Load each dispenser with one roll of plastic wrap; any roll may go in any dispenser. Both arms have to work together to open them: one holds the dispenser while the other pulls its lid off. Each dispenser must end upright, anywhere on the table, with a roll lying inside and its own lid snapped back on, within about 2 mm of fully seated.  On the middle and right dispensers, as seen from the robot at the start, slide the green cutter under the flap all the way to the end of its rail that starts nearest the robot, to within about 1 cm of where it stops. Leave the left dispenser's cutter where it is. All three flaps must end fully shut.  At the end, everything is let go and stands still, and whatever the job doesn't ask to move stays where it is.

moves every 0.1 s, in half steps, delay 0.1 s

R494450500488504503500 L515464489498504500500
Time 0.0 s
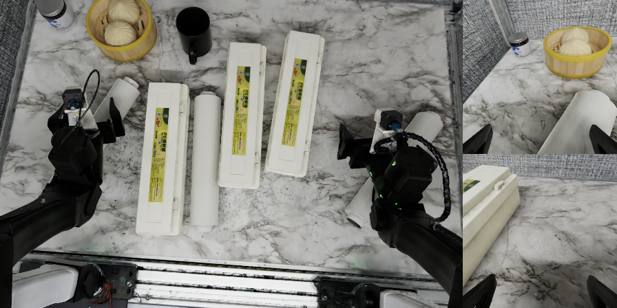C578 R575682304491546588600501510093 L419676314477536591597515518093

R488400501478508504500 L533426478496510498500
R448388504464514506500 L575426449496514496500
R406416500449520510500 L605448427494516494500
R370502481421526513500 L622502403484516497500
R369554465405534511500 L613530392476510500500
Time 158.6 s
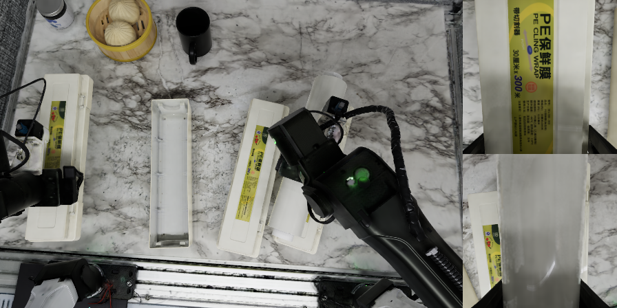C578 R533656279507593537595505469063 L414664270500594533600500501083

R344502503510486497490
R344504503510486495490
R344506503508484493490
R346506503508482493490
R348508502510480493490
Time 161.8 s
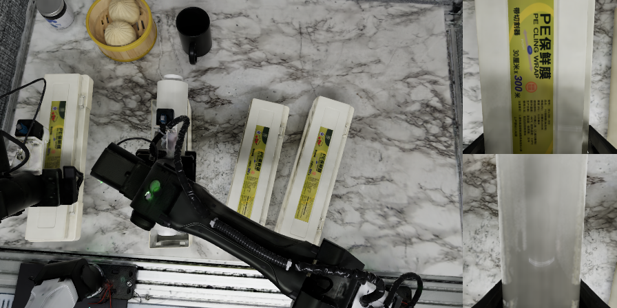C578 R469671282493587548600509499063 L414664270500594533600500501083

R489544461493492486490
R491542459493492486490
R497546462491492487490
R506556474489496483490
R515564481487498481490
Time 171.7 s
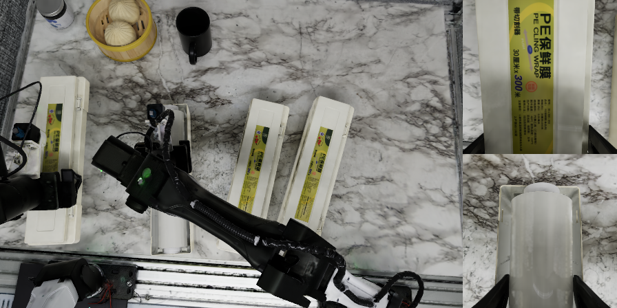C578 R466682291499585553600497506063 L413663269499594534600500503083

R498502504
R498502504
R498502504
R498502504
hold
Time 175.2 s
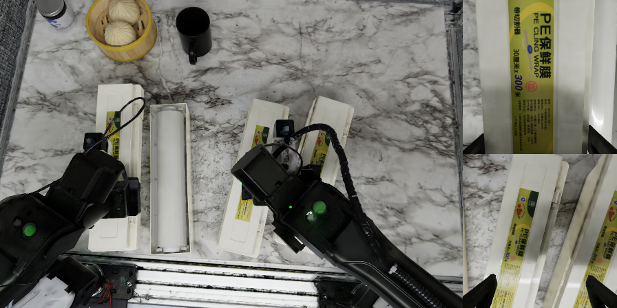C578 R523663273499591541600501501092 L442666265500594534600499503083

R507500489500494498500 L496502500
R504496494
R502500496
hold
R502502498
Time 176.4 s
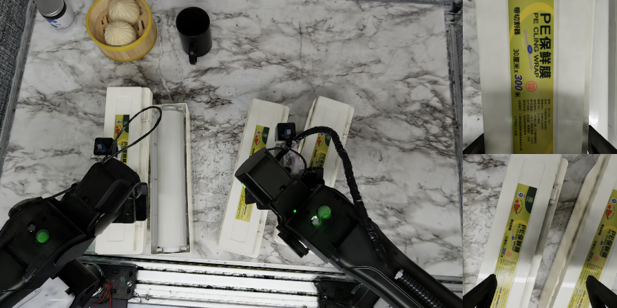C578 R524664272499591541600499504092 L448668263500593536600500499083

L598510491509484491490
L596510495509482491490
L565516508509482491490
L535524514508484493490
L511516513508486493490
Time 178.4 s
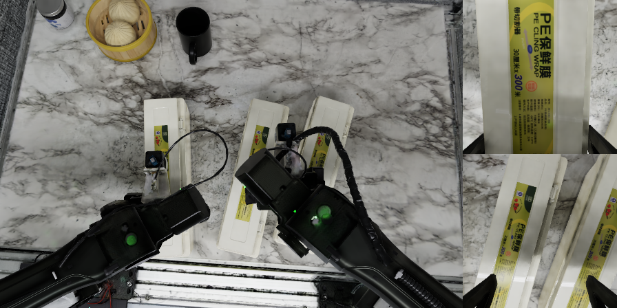C578 R525664271499591541600499504092 L466678261497592538600500506083

L500512500494500506490
L500512498494500506490
L498512498494500506490
L498512500494500506490
L485530483485502509490
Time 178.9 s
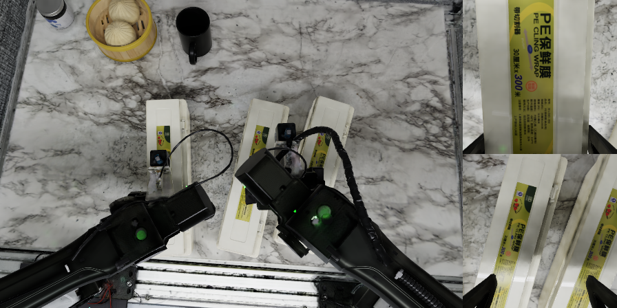C578 R525664271499591541600499504092 L466679261494593537600504506083

L472548466475502512490
L459566451465504514490
L445584436455504519490
L450580437457504521490
L450576437459504523490
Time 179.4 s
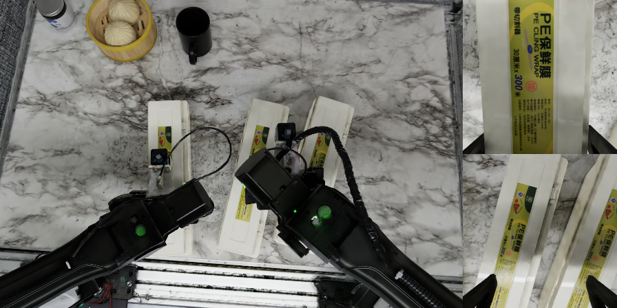C578 R524664272499591541600499504092 L466680262496594534600502505083

L474528470483504511490
L500486500504502496490
L500486500504502498514
L498492496500502498512
L494462496498502500508
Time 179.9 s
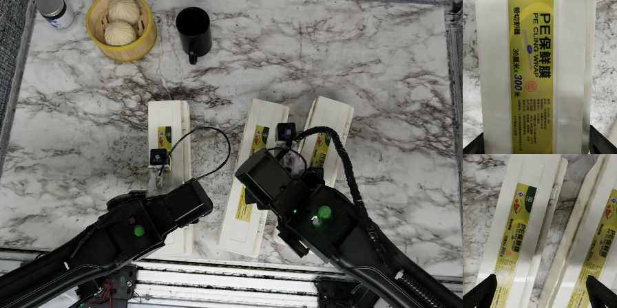C578 R524664272499591541600499504092 L466680262497594535600502505089

L494432496496500498500
L496436496
L493460492
L485492485492502505500
L485502483490502507500
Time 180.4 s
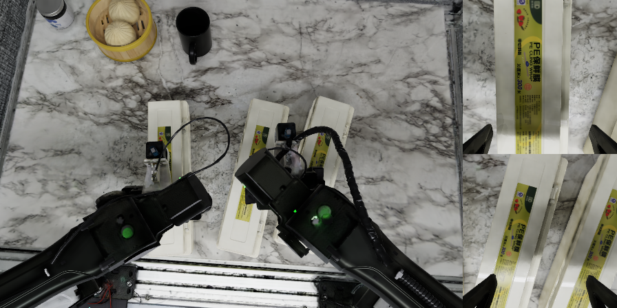C578 R524664272499591541600499504092 L468671264500593537600498506093

L491502487492502503500
L493500490494502502500
L497500492
L500498494
L502498496
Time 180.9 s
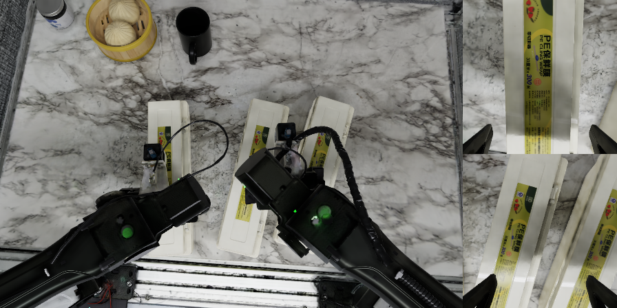C578 R524664272499591541600499504092 L465672262496594535600502506093

L504498498
hold
hold
hold
hold
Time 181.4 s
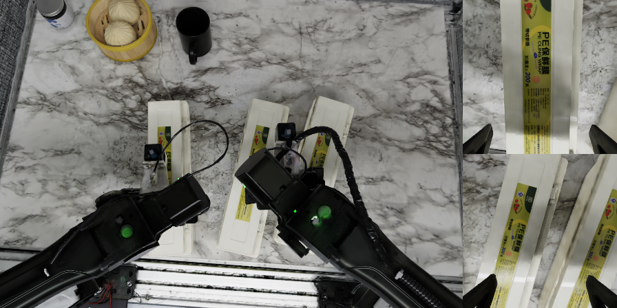C578 R524664272499591541600499504092 L466672262497594533600502506093

hold
L500466500
L500432500
L500422500
L494434496
L483472489494500506500
L483496487493500509500
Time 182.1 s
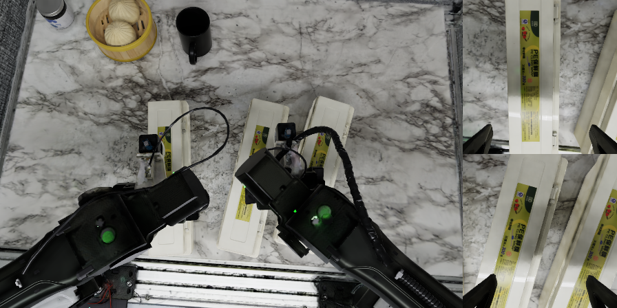C578 R524664272499591541600499504092 L468660263501593536600497506093

L485506491494500506500
L492506495
L496506498
L496506498
L498504498
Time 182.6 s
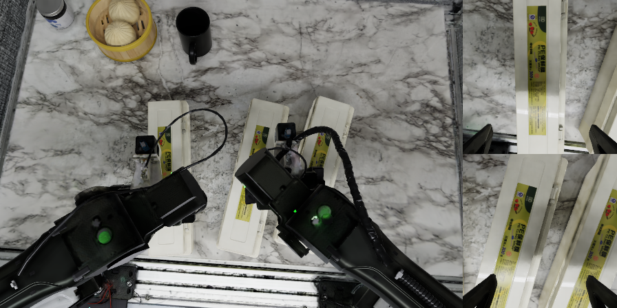C578 R524664272499591541600499504092 L466659262498594533600501506093

L498504498
L498504498
L498504500
L498504500
L498504500
L500504500
L500504498
L500504498
L500504498
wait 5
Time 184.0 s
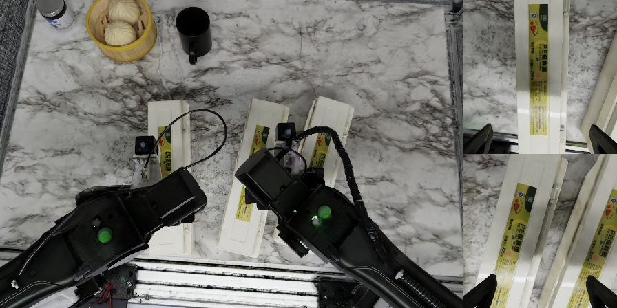C578 R524664272499591541600499504092 L466659262497594533600501506093

hold
hold
hold
hold
hold
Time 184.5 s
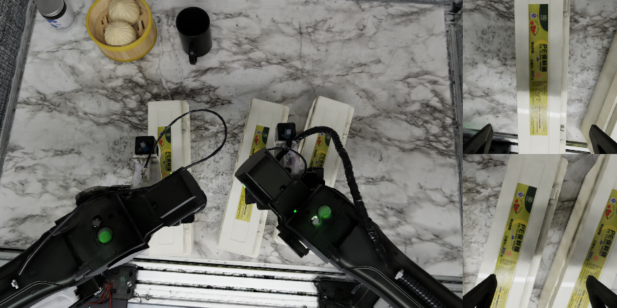C578 R524664272499591541600499504092 L466659262497594533600501506093

hold
hold
hold
hold
hold
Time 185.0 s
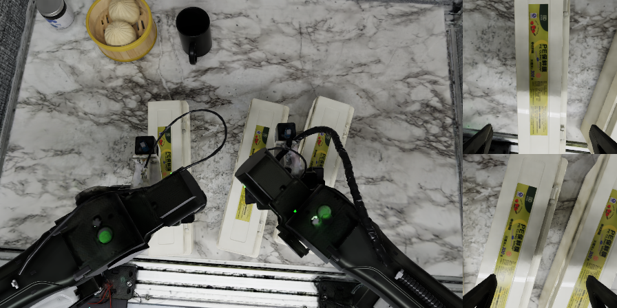C578 R524664272499591541600499504092 L466659262497594533600501506093

done
